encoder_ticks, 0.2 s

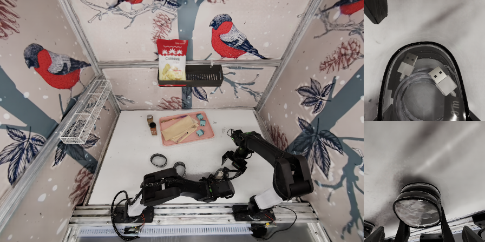R joints 10 89 59 -69 -19 54, 204 -212 81, -23 29 -93, -72 -69 -3, 79. L joints -80 119 69 -4 -28 -33, 155 -157 20, 55 -43 -72, -62 -78 -1, 70. Camera -122 56 887, 65 0 -76, -1 -100 -1
2160,3066,2715,1258,1836,2668,79,1135,3407,2836,2002,1726,1678,70

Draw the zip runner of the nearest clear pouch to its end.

2071,2910,2600,1330,1798,2932,71,1135,3407,2836,2002,1726,1678,65
